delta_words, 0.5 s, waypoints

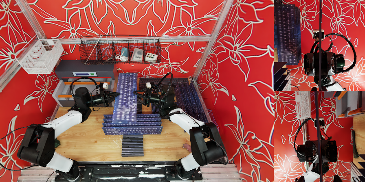R -16 593 472, -96 1 28, 0 100 -4, 36. L -122 596 475, 95 -1 30, 0 -100 -1, 2. Camera 873, -1 76 64, 100 2 0

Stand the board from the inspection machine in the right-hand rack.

R left 4 up 5 away 6 tipaway 2 cw 1 open 1 L tipaway 0 close 2
